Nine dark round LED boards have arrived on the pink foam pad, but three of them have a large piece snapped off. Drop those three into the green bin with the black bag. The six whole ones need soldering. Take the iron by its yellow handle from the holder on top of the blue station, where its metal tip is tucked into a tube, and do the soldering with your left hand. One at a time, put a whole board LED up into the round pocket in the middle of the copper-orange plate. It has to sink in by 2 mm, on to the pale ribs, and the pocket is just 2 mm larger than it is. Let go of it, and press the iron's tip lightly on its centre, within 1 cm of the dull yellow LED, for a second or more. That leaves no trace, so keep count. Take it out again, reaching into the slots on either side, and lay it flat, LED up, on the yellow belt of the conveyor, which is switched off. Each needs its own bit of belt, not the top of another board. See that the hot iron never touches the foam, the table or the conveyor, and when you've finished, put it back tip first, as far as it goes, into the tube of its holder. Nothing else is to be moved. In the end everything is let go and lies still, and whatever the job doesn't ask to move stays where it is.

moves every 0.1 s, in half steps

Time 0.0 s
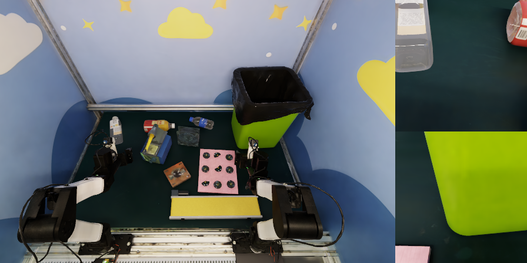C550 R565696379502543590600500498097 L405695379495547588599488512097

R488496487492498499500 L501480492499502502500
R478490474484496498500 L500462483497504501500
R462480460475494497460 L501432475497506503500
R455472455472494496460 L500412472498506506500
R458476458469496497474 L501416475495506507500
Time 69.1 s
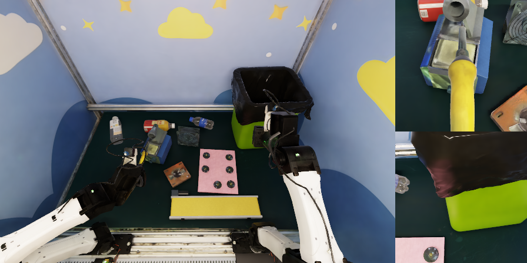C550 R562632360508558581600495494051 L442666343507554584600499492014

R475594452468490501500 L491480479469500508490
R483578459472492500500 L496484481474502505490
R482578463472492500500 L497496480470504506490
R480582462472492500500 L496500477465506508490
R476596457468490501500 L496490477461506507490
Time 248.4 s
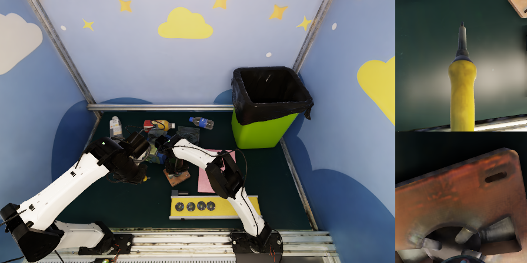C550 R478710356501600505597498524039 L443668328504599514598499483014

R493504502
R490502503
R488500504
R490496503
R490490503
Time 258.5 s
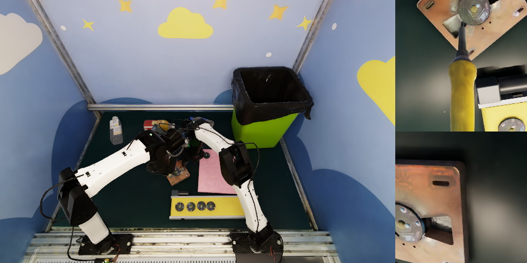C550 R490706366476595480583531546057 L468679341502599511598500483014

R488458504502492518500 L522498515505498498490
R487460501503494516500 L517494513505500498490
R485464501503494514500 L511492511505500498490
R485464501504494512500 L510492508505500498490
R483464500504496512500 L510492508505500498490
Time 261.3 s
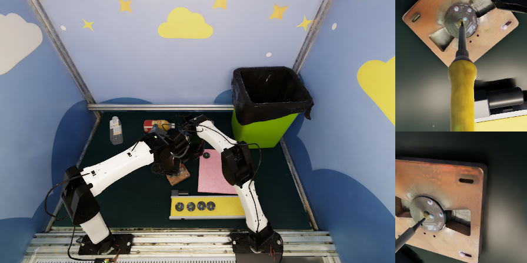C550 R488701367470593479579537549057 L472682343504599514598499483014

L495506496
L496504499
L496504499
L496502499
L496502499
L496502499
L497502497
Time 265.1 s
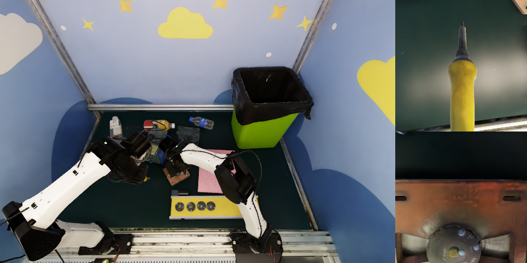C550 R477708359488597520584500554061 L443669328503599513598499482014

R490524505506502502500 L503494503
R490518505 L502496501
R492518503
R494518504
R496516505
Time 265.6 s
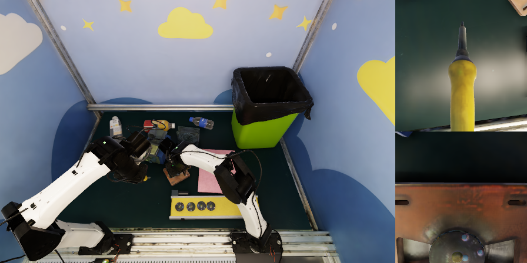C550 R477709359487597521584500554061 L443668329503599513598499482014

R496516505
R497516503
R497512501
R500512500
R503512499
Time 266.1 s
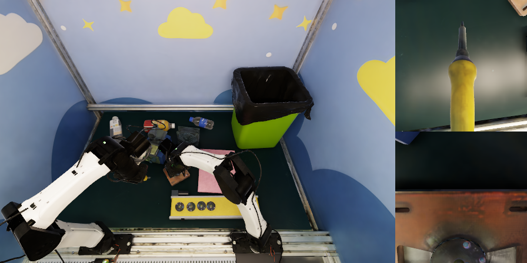C550 R476710360486596523585500553061 L443668329504599513598499482014

R503510499
R503506499
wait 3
R498504499
R497510501
R496516500
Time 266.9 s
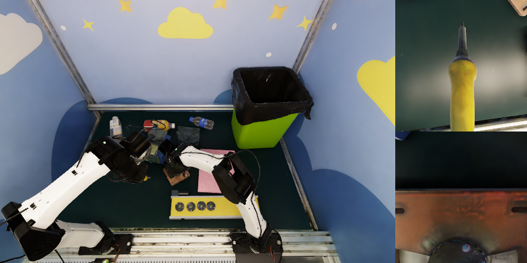C550 R476712360487597522585499553061 L443668329504599513598499482014

R494520500
R494522498
R494520498
R494514498
R496508500
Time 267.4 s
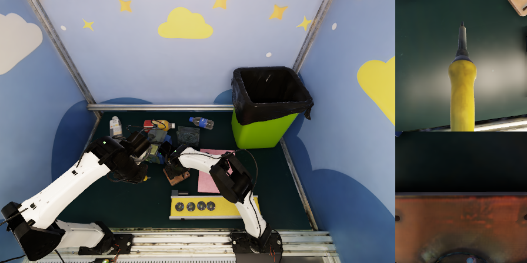C550 R475715359487597522585499553061 L443668329504599513598499482014

R497504501
hold
R500502500500500500469
R500502500499500497469
R501502498499500497483
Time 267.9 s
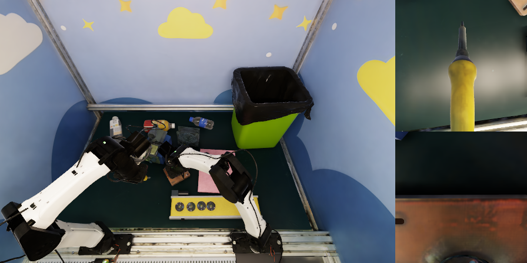C550 R475715359487597522585499553039 L443668329504599513598499482014

R500502500499500497492
R500502500499500497492
R500502500498500499492
hold
hold
hold
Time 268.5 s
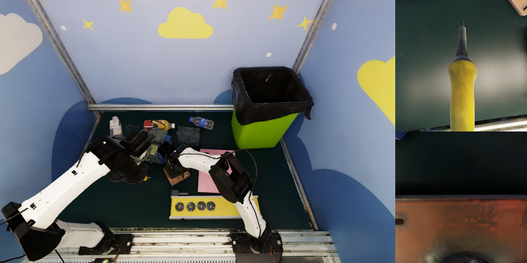C550 R475715359487597522585499553039 L443668329504599513598499482014

hold
R505502493
R507502488
R507502488
R507502488
R507496488
R507490488
R507468488
R507446488
R528418472500496500490
R545394459502490501490
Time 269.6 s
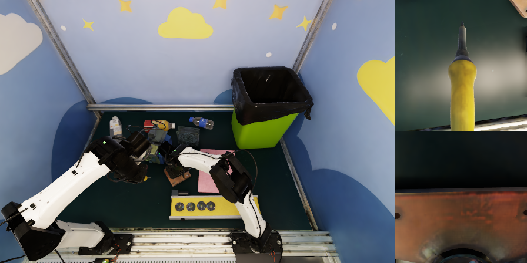C550 R477713357490598520585498553039 L443668329504599513598499482014

R560398448504484506490
R570420441504478506490
R575452439502476505490
R546472458502480505490
R546476464503480508490
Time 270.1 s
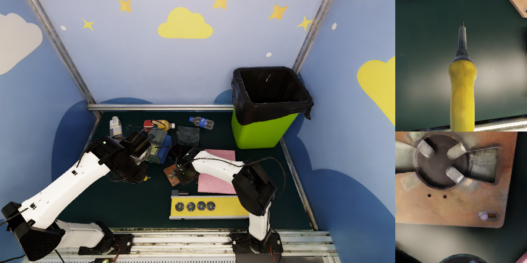C550 R490705346490598518579497561039 L443668329504599513598499482014

R546470464507478511490
R563468453507476511490
R539464470508482512490
R536466473508480514490
R543474467506478513490
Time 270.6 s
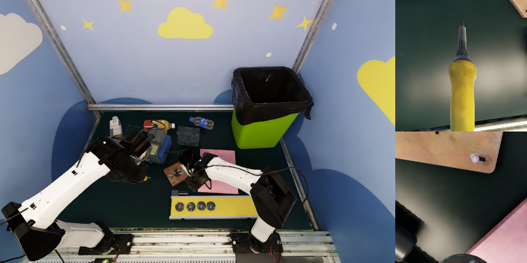C550 R501703339488598517573497568039 L443668329503599514598499482014

R562480451505476510490
R541476464505480510490
R539476464505480510490
R548482458503478508490
R566488444502476507490
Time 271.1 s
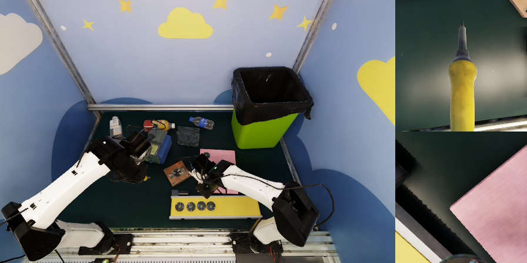C550 R512702331484597516566498575039 L443668329503599514598499482014

R548484458503480508490
R547486456503478508490
R551492451502476505490
R566496439500476504490
R548494452500480504490
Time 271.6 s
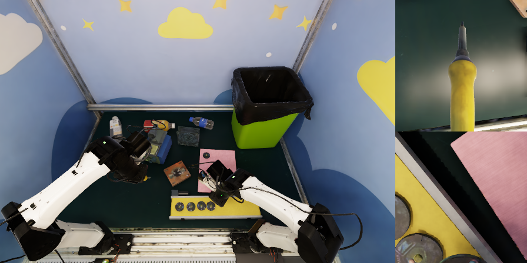C550 R523700323481597516558498581039 L443668329503599514598499482014

R539512459499480504490
R531528465497482503490
R531536465499484504490
R521526472502486507490
R512516481505486510490
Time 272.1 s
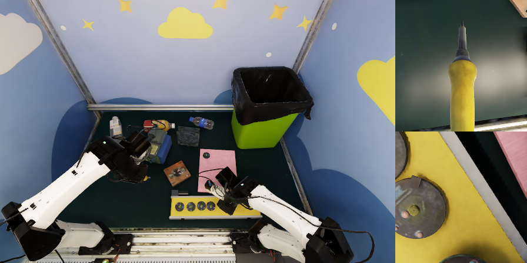C550 R531706316483598512553499585039 L443668329503599514598499482014

R501514492505490510490
R495514496505492510490
R492514499505492510490
R491514501505494508490
R491516501503494508490
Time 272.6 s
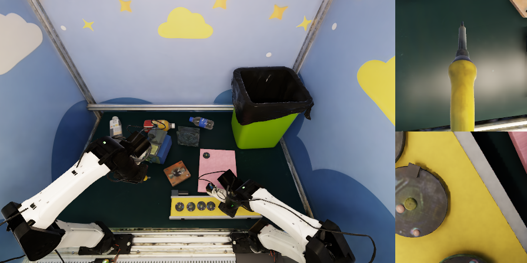C550 R532709316482598512551499586039 L443668329503599514598499482014

R492516499503496508490
R492512499503496508516
R492506499503496508516
R492506499503496508512
R492502499503496508500
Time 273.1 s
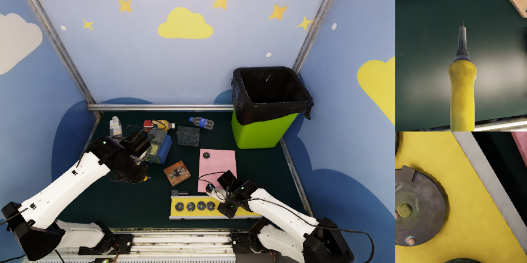C550 R532711316481598512551499586053 L443668329503599514598499482014

R494500498503496508500
R495500496503496508500
R495500496502496507500
R495502496500496506500
R497502497
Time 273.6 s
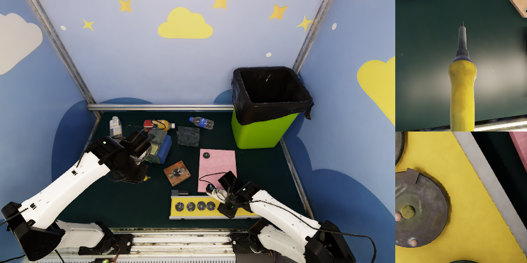C550 R531711316479597513550499587054 L443668329503599514598499482014

R497502497
R497500497
R497502497
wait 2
R499478497
R499456497
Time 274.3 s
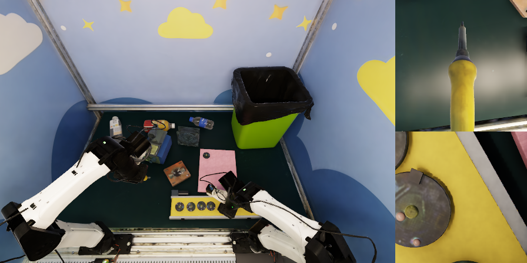C550 R531710315477597512549500587054 L443668329503599514598499482014

R495426513500506500500
R492400538503512499500
R488416564503526497500
R492450576500538496500
R499480564498538493500
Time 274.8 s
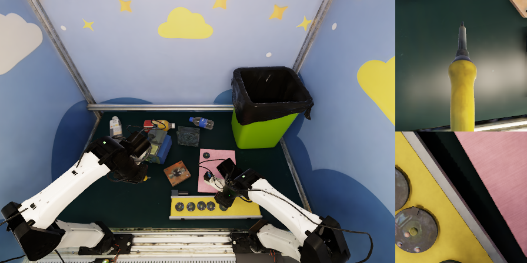C550 R527699323477596513556503583054 L443668329503599514598499482014

R499484575502540494500
R492476593510544497500
R490474599512542496500
R488474605514544497500
R487474606514546497500
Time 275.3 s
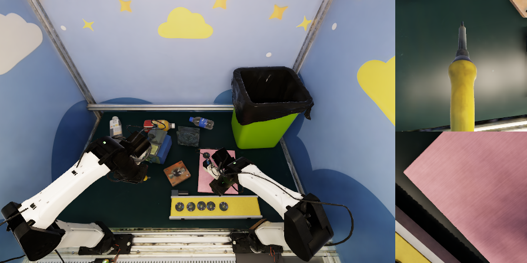C550 R524699335481597515572504569054 L443668329503599514598499482014

R491474602514542497500
R490474605514544497500
R491474608512546496500
R492476600512544496500
R493476602512546496500
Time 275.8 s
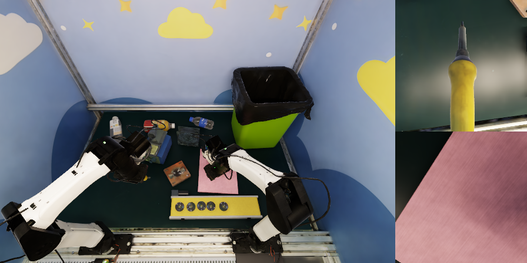C550 R520699351485597519586503552054 L443668329503599514598499482014

R495476603512548496500
R495476599510544495500
R497478599511546493500
R499480598509548493500
R502480591509544493500
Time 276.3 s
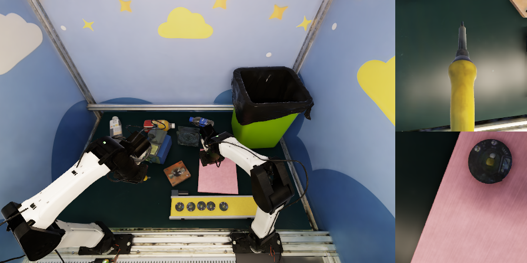C550 R515698368489596524595503531054 L443668329503599514598499482014

R507492582507544492500
R511500566505542491500
R512502558505538491500
R513500550505532491500
R516498538507524492500
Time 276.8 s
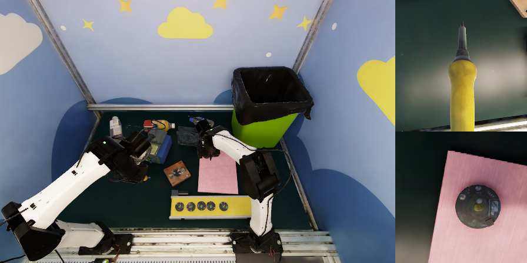C550 R513701377494597525599503515054 L443668329503599514598499482014

R518500532507518492500
R517502528509514493500
R516504530510512491500
R515506529510510491500
R515512527508510490500
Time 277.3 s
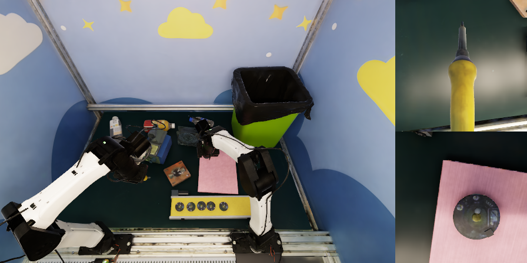C550 R513703379494597526599503512054 L443668329503599514598499482014

R516512525507510492500
R517508523507510492500
R518502520507510492500
R519500518505510491500
R520500516505510491500
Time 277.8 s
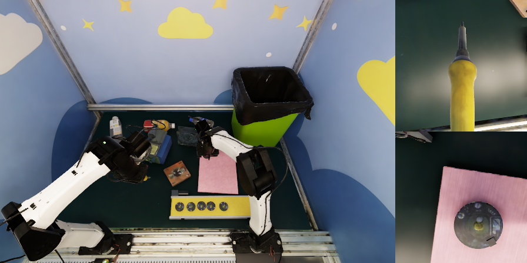C550 R512705380494596526599503511054 L443668329503599514598499482014

R520500516505508491500
R520500516506508489500
R516498515505508491500
R511498511505506493500
R505494508
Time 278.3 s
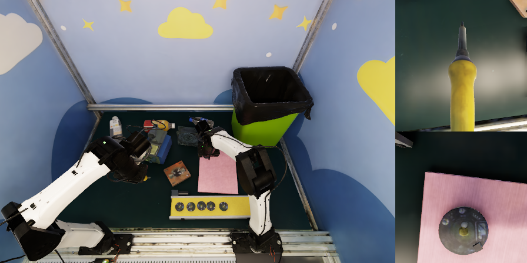C550 R515706381499596527600499508054 L443668329503599514598499482014

R502492507
R498492506
R496492505
R496492505
R497494503
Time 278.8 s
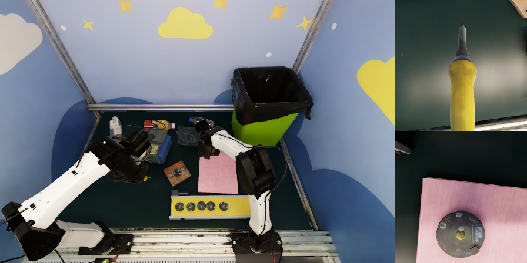C550 R515705382500596529600498507054 L443668329503599514598499482014

hold
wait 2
R499512504
R496524509
R495538513
R494542515499498502500
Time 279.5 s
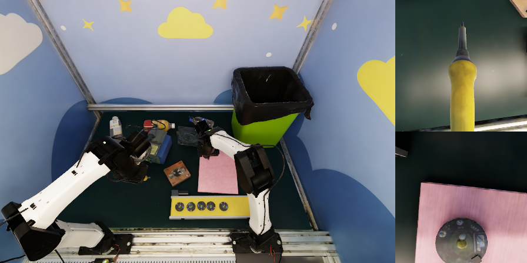C550 R515708383500596528600498507054 L443668329503599514598499482014

R495538513
R496532511
R496524505
R498526499
R498528495
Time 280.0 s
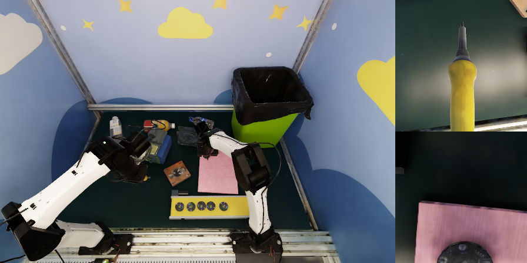C550 R514711386499595530600499506054 L443668329503599514598499482014

R501532492
R502538490494496500500
R503538486494496500500
R503532486494496500500
R501524485496496500500
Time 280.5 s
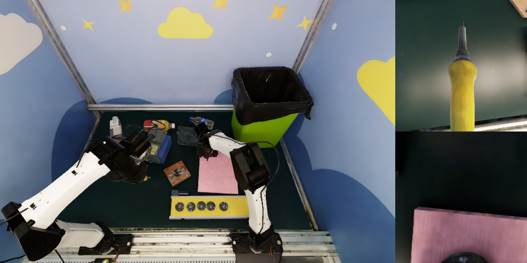C550 R514714386499595530600499506054 L443668329503599514598499482014

R501520487
R501520485496496500500
R501520485494496500500
R502520484494496500500
R501516487496496500500
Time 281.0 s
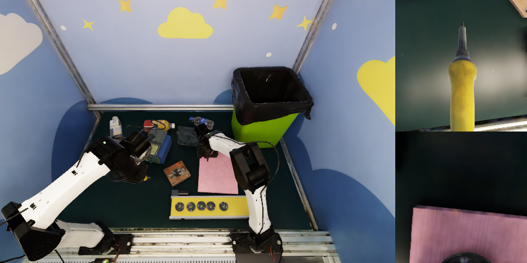C550 R514716385499596529600499507054 L443668329503599514598499482014

R501512492
R499504497
hold
hold
R501502498500500500477
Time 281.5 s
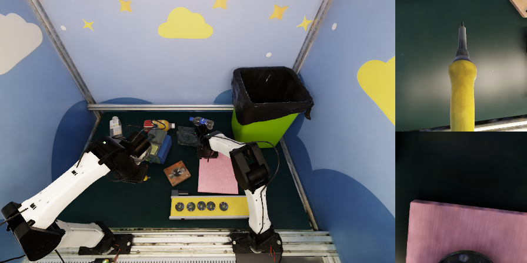C550 R514716385498596529600499508049 L443668329503599514598499482014

R501502498500500500477
R501502498498500499487
R501502496498500499492
R501502496498500499492
R501502496498500499492
R501502496
R501502496
hold
R501502496
R501502496
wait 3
R501478496
R501454496
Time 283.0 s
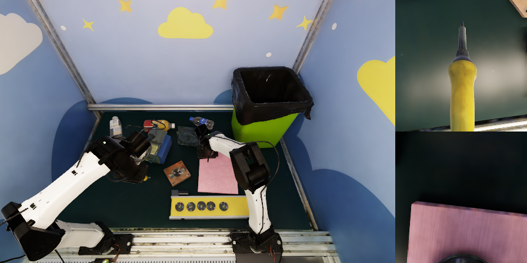C550 R514716385498596528600499508039 L443668329503599514598499482014

R493432463496498499490
R484410434494494500490
R472408423497492501490
R458416418500492504490
R457440417499494504490
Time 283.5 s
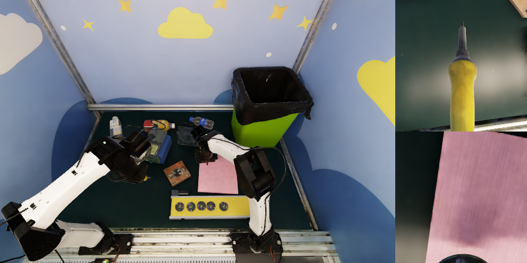C550 R512708373499598522599498513039 L443668329503599514598499482014

R471460442
R459466457495500502490
R443464465492498503490
R424460465490498503490
R431466478494498504490
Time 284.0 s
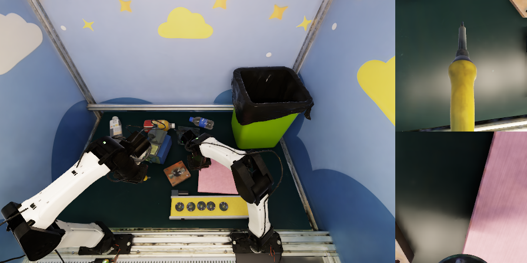C550 R501705361499599514598498520039 L443668329503599514598499482014

R431478478491500501490
R431484478487500499490
R417482483485500499490
R432480483489500500490
R439490481489498500490
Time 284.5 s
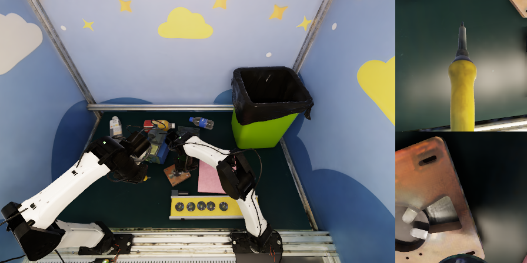C550 R487706357500600505597498524039 L443668329503599514598499482014

R452496486490500498490
R449500493490500498490
R452500497491500501490
R458496493493500502490
R472488494
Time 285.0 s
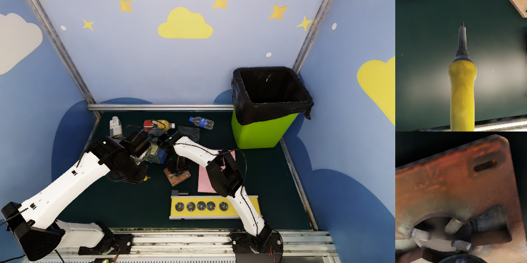C550 R480710356502600499597498525039 L443668329503599514598499482014

R479488499
R481492504
R480496507
R479498509
R477498510505502504490
